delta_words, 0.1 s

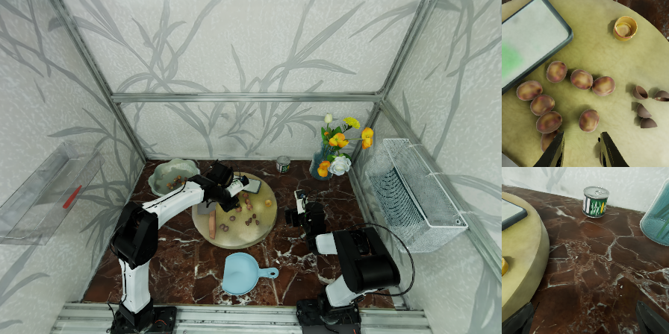R 182 811 493, -15 47 87, 97 -8 21, 97. L -83 783 495, 40 88 26, 56 -1 -83, 35. Camera 888, -2 75 67, 100 2 0

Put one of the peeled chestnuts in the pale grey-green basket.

R right 0 L right 1 up 1 away 1 tipaway 0 close 1
